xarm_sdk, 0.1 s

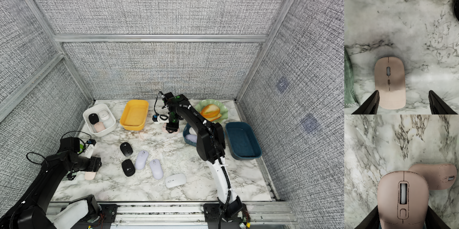R 418 -49 93, 6 16 -98, 100 -8 5, 58. L 206 357 64, 28 0 -96, -6 -100 -2, 68. Camera -59 -53 797, 64 0 -77, 0 -100 0
right.set_servo_cartesian([417.9, -48.8, 92.8, 177.2, -9.7, 85.9])
right.set_gripper_position(529)
left.set_servo_cartesian([205.8, 356.8, 63.8, -179.0, -16.5, -4.0])
left.set_gripper_position(623)

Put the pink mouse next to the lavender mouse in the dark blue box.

right.set_servo_cartesian([405.1, -73.8, 147.1, 178.2, -7.9, 83.0])
right.set_gripper_position(317)
left.set_servo_cartesian([210.0, 276.7, 69.1, -180.2, -14.7, -6.3])
left.set_gripper_position(680)
